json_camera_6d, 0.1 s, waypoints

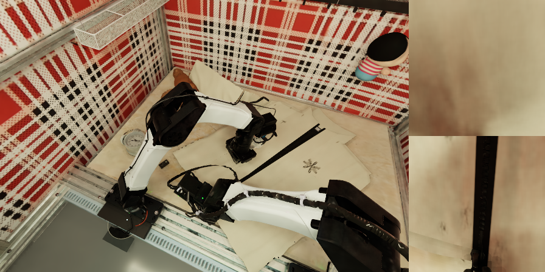R 7 222 665, -7 29 96, 55 81 -20, 9. L 127 95 777, -3 62 78, 50 69 -52, 7. Camera 700, 0 -60 -80
{"right": {"position": [0.007, 0.222, 0.665], "rotation": [0.833, -0.509, 0.217, 0.548, 0.812, -0.200], "gripper": 0.009}, "left": {"position": [0.127, 0.095, 0.777], "rotation": [0.864, -0.376, 0.335, 0.502, 0.689, -0.523], "gripper": 0.007}}

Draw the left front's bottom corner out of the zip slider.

{"right": {"position": [0.012, 0.220, 0.668], "rotation": [0.839, -0.510, 0.191, 0.542, 0.816, -0.203], "gripper": 0.000}, "left": {"position": [0.129, 0.093, 0.778], "rotation": [0.848, -0.418, 0.327, 0.530, 0.672, -0.517], "gripper": 0.000}}
